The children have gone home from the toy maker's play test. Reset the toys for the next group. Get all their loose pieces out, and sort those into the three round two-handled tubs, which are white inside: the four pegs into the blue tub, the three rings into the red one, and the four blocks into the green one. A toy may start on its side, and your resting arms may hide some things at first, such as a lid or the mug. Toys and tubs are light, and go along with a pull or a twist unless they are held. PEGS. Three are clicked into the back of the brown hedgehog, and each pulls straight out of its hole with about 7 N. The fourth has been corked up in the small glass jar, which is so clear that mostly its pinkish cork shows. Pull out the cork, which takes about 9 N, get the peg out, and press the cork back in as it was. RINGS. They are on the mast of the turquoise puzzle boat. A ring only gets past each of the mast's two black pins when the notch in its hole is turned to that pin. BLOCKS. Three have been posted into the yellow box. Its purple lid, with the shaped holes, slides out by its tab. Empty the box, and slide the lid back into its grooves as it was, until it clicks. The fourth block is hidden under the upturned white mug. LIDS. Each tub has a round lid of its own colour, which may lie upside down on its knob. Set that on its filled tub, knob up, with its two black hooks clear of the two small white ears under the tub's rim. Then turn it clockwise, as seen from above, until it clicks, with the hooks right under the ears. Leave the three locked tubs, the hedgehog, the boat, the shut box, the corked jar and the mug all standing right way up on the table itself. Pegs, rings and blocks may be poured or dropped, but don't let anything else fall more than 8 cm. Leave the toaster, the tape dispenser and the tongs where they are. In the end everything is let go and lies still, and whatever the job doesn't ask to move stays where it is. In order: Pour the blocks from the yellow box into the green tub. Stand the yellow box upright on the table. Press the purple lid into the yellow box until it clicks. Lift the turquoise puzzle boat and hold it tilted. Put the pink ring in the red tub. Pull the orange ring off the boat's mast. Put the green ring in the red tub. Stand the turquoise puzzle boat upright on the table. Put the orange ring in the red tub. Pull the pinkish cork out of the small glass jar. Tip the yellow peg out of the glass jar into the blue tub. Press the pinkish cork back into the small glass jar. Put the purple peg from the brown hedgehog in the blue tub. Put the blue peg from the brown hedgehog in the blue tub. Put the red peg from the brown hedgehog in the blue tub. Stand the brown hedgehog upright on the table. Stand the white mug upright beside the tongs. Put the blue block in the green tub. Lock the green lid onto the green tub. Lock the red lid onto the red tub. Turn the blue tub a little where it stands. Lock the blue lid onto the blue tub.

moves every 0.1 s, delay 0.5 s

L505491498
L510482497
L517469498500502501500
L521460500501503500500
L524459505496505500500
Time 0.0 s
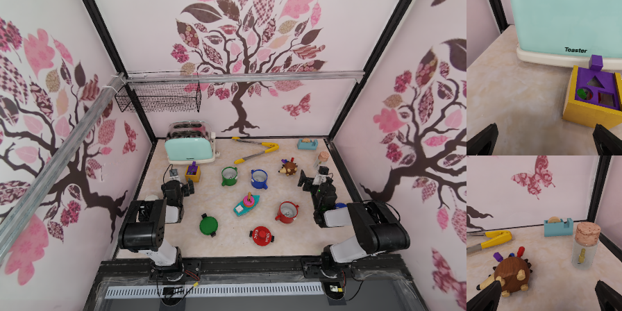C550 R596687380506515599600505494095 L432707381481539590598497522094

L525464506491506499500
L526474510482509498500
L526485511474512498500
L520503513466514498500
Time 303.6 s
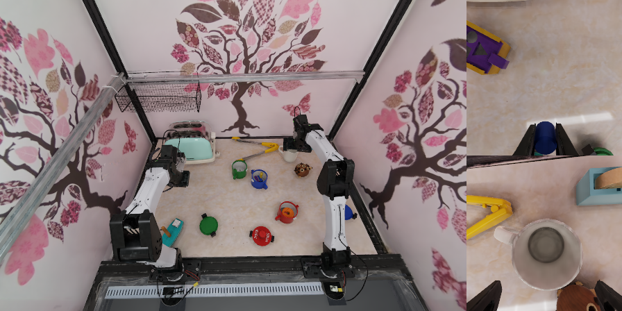C550 R584693425500592539600504492094 L450688368512590542599490493018

L572488551521519494490
L574493551521519494490
L574497550521520494490
L570506547521519494490
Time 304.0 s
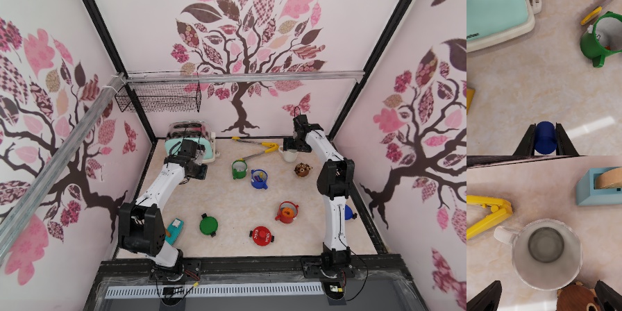C550 R584693425500592539600504492094 L471687379523584549596489473018

L566512544520518494490
L552518536518514494490
L541519531516510494490
L527513523513507495490
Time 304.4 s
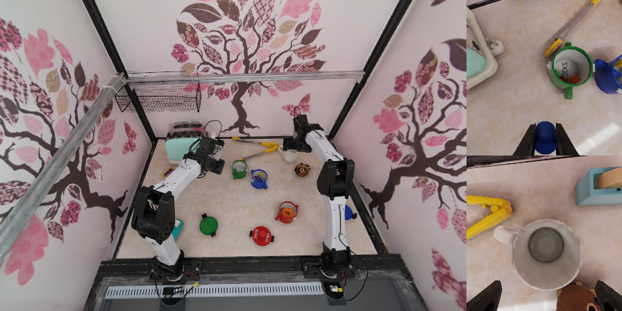C550 R584693425500592539600504492094 L492689391536576554589490455018

L519512515511505496490
L514507509508505497490
L513504506506504498490
L512500505505504498490
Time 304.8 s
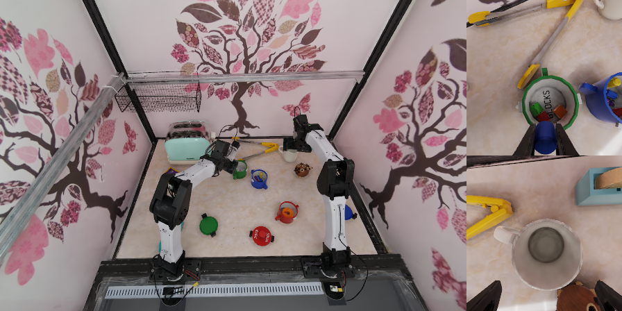C550 R584693425500592539600504492094 L506700400545569556582493443018

L511500504504504499490
L511502503504504499490
L510502503503504499490
L509502502503503499490
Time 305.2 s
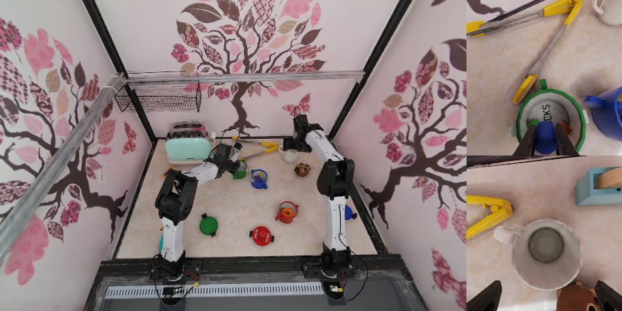C550 R584693425500592539600504492094 L508702403547565559581494442018

L506501501
L503499501
hold
hold
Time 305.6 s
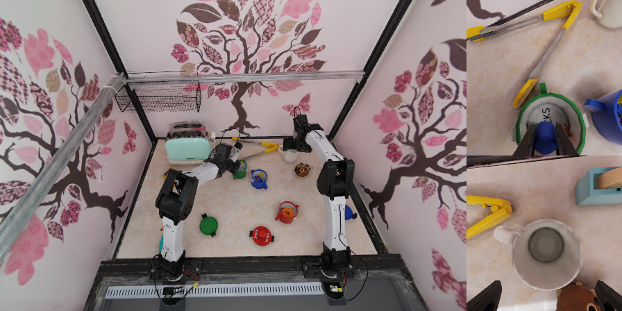C550 R584693425500592539600504492094 L510702404548564560580495441018

L499502499
L499502499
hold
hold
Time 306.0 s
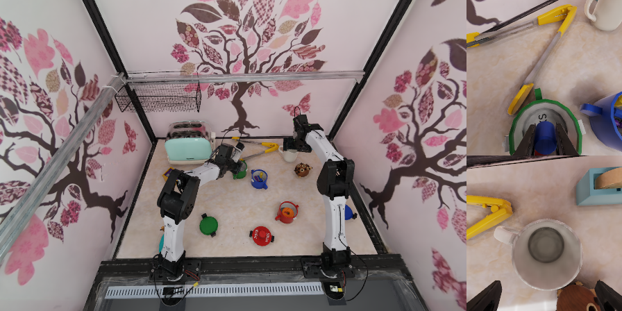C550 R584693425500592539600504492094 L511702405550562561579496439018

hold
hold
hold
hold
L499501499499500500520
L499501499499500500520
L499501500499500500517
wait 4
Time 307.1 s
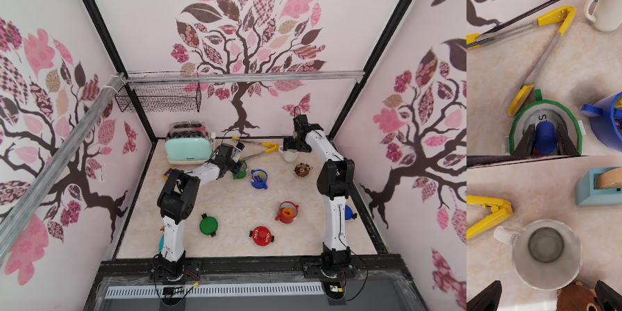C550 R584693425500592539600504492094 L511702405550562561579496439036

hold
hold
hold
L501498501
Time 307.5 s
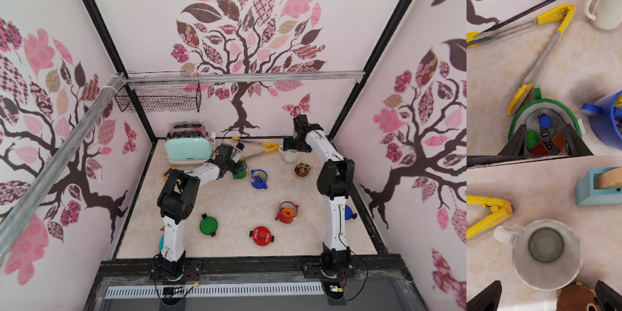C550 R584693425500592539600504492094 L511703404550562560579495439036

L501498501
L500498501
L500498501
hold
L501498501
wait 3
L500488500
L499477500500499500500
L494467490495494500500
L488460480490488500500
L478460459481480500507
L473461443475474500507
L469473428469471500508
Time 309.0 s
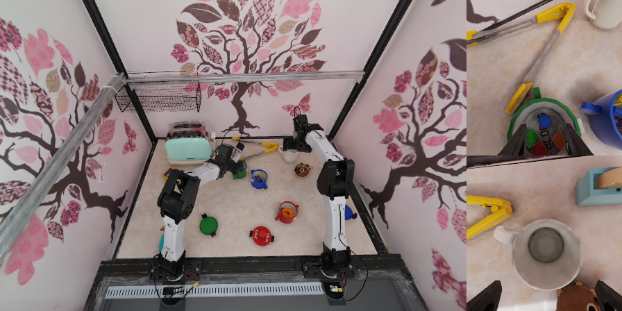C550 R584693425500592539600504492094 L511702404550563559579495439036

L465487421464469501500
L461501417461468503506
L459508415459468505500
L459510413460469506506
